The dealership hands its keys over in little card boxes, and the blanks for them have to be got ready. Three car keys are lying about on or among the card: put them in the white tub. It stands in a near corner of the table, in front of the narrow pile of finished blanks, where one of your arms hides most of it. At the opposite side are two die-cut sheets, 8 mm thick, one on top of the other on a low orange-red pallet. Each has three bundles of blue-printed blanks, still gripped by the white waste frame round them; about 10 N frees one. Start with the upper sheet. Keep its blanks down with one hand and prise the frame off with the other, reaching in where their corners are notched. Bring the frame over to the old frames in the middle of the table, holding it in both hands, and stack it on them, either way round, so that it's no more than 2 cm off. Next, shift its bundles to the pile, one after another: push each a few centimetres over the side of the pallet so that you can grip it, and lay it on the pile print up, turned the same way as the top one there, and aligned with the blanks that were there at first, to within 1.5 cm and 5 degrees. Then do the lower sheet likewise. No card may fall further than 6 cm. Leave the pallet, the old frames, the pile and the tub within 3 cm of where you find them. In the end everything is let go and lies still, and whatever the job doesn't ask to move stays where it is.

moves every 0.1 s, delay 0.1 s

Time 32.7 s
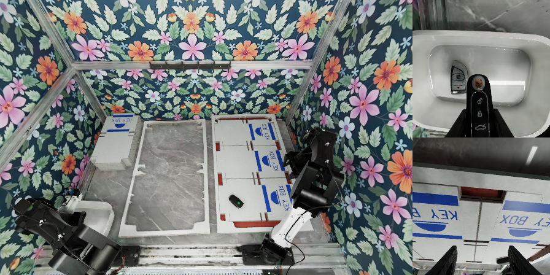C551 R589698355470595500513504401061 L371707309492597524599510494031

L496531511508504498490
L496525511508502498490
L497521512508501499490
L500520511508501498490
L502518510507501497490
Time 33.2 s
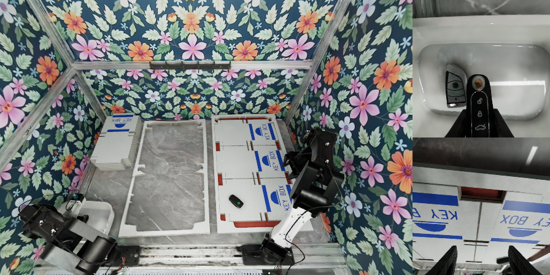C551 R589698355470595500513504401061 L369717309491596525599511491031

L502515510507500496490
L503514510507500496490
L504514509507500496490
L506515508507500496490
L506515508506500495490
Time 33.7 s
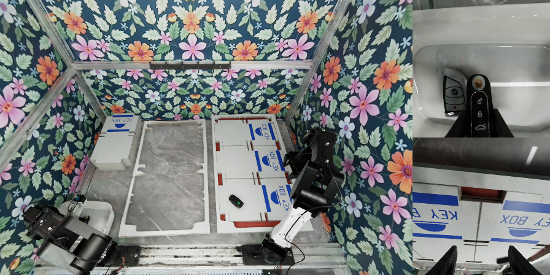C551 R589698355470595500513504401061 L368721310491596525599512491031

L506512508506500495490
L506508508506500495490
L507506508507500496490
L508506507506500495490
L509506507506500495490
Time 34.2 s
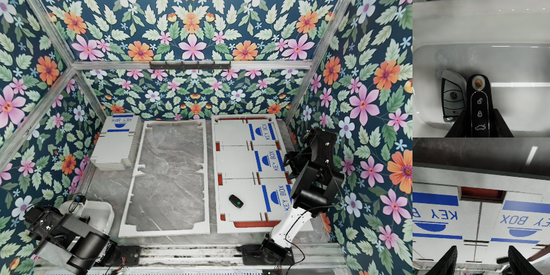C551 R589698355470595500513504401061 L367722310490596525599512491031

L509505507506500495490
L508505506506500495490
L505503506505500496490
L503501504503500498490
L501500503
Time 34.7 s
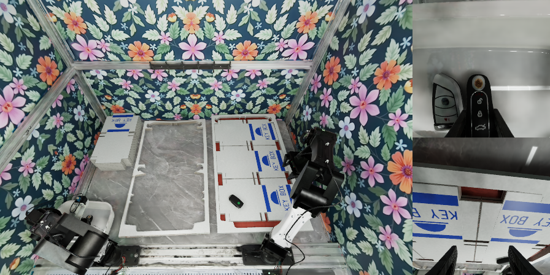C551 R589698355470595500513504401061 L369723312494595530599509492031

hold
hold
hold
hold
L501500500499500500514
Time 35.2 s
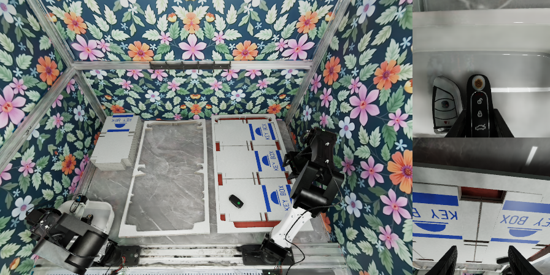C551 R589698355470595500513504401061 L369723312494595531599509491031

L501500500499500500511
L500500499500500500508
hold
hold
hold
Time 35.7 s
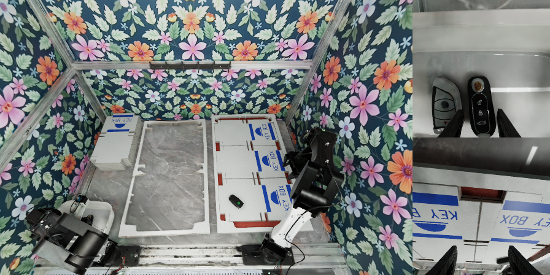C551 R589698355470595500513504401061 L370723312494595531599509491041

L501490499
L501481499
L501468500
L499458501
L504457502
L512460501499502497500
L523469503498505495524
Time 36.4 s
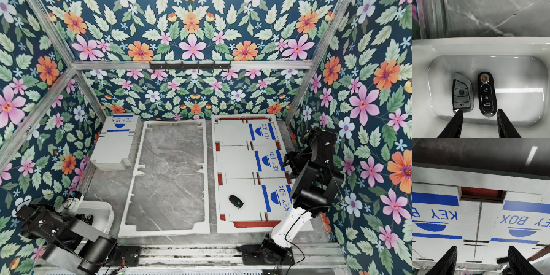C551 R589698355470595500513504401061 L369710313491594533599512491041

L529475505498508494524
L538484508499512494513
L541488510499513494500
L543490512500514495500
L544492513500514494500
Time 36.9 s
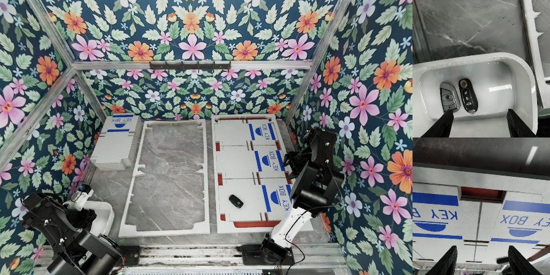C551 R589698355470595500513504401061 L383704317502595532596508471065

L543493512500514494500
L543494512500513494500
L543495511500513494500
L543495511500512494500
L543496510500512493500
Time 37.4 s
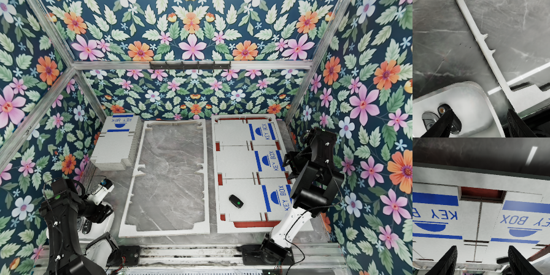C551 R589698355470595500513504401061 L402701323514594530585504447065

L542497510499511494500
L541497511500511494500
L541497512500512495500
L540497514501512495500
L540496516502512495500
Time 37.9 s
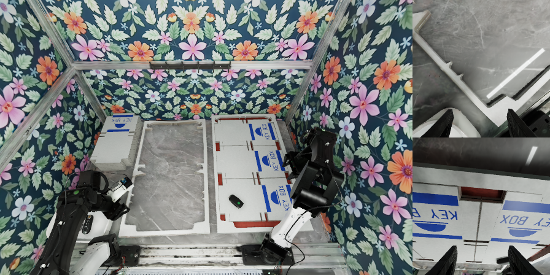C551 R589698355470595500513504401061 L422701324527593524570498428065

L540495518502512495500
L541493520503512494500
L543490521504513494500
L544488522506513494500
L545488521506514493500
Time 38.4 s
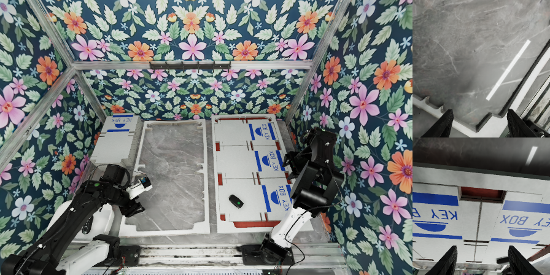C551 R589698355470595500513504401060 L439703326535593514551493415065

L546489520505514493500
L546489520505515493500
L548489519505516493500
L548489518505516493500
L549490517505517493500
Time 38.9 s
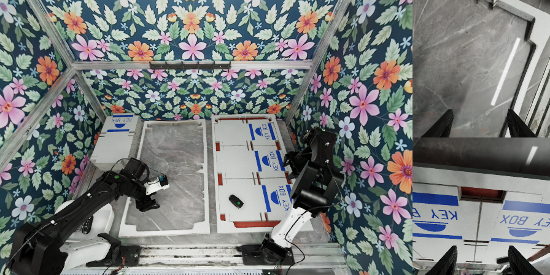C551 R589698355470595500513504401060 L455702329542591506533491406065

L549490515505517492500
L550490514505518492500
L550490513505519492500
L551490512504520492500
L551491511504520492500
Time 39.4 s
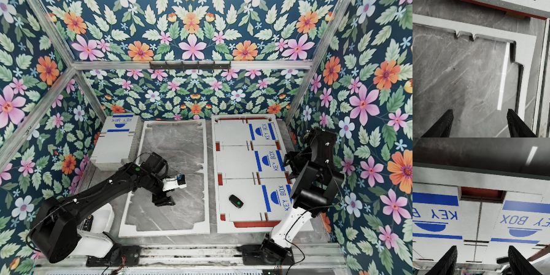C551 R589698355470595500513504401060 L474701331548588496508491401065

L550492509504520492500
L550492507504521492500
L550492505503521492500
L549493504503521493500
L547495501502521494500
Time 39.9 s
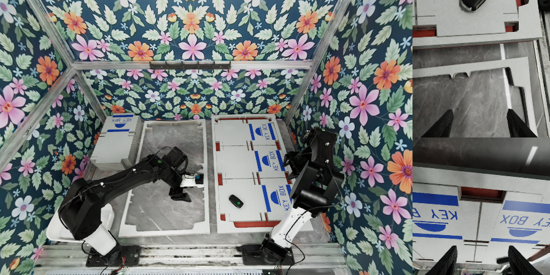C551 R589698355470595500513504401060 L492699332551585486485493401065

L546497499501521494500
L545498498500521494500
L545499497500521495500
L544500495500521495500
L544501493500522495500
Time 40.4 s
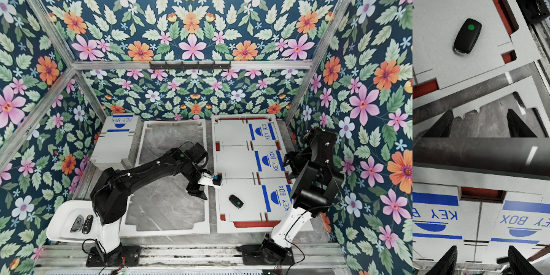C551 R589698355470595500513504401060 L512698332552582474458498409065

L540502492499521496500
L527502493498516497500
L521503492498513498500
L517502491498512499500
L520502494498512498500
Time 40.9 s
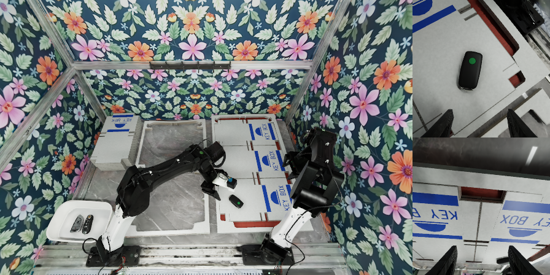C551 R589698355470595500513504401060 L525698330549580466442501419065

L518503493498511498500
L509505492497508500500
L506505492497506501500
L507504494497506500500
L510503495498506499500
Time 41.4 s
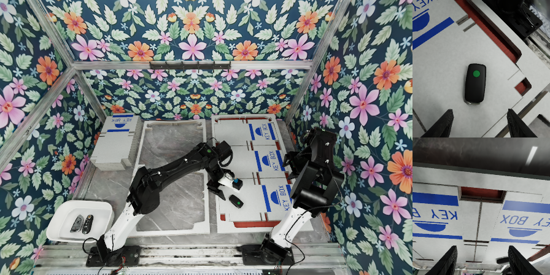C551 R589698355470595500513504401060 L530698329548579462435503424065

L509505495497506499500
L508506494497506500500
L509505494497506500500
L506505494497505500500
L502506493497504501500
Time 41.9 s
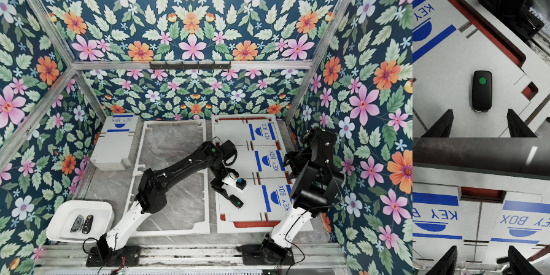C551 R589698355470595500513504401060 L534698330547578460431505427065

L499505493497503502500
L500505495497502501500
L501505496
L501506496
L501506496
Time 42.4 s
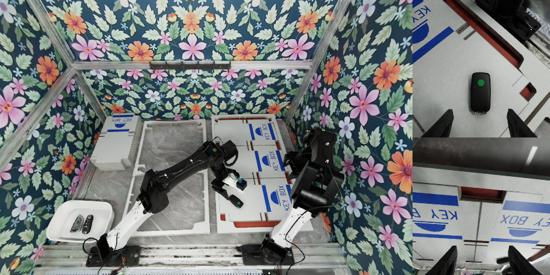C551 R589698355470595500513504401060 L534698328546578458430502429065

L501504497
hold
hold
hold
hold
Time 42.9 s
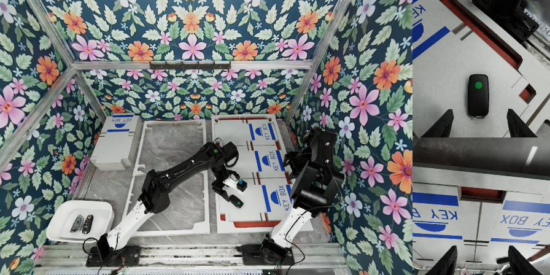C551 R589698355470595500513504401060 L534699327545578456429501429065

L503506499
L506513498
L506513498
L506515497
L506515498
L506516499
L506511500
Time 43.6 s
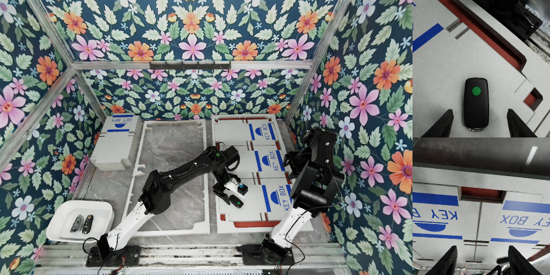C551 R589698355470595500513504401060 L535705325544578455428500430065

L506506502502497499500
L505506501
L505505501
L505502501502498499500
L504502501
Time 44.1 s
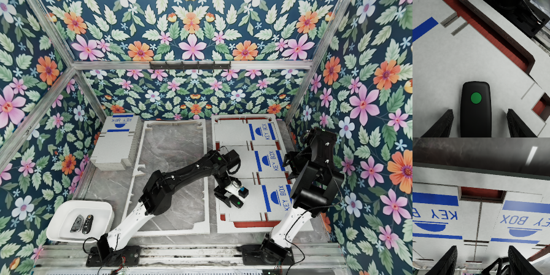C551 R589698355470595500513504401060 L537709324544578455428500430065

L503500502
L502499503
L501498503
L500498502
L500498502
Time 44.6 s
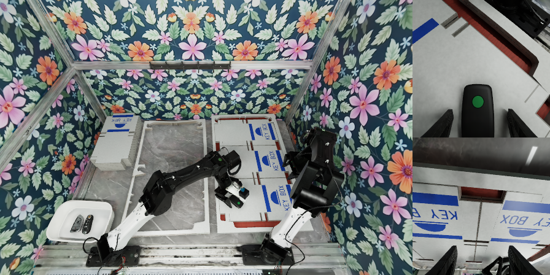C551 R589698355470595500513504401060 L537710324545577455428501430065

L500499502
L500499502
L499499502
L499499502
L499499502
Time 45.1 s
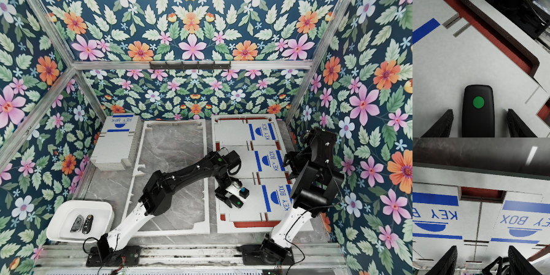C551 R589698355470595500513504401060 L538710324546577455429501429065

L499499502
L499499502
L499499502
L499499502
L499499502
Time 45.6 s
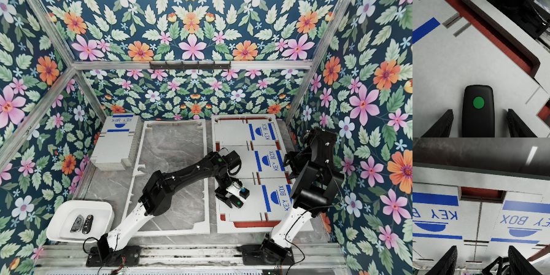C551 R589698355470595500513504401060 L538710324545578456429501429065

L499499502
hold
hold
L500499500500500499460
L500499500500500499460
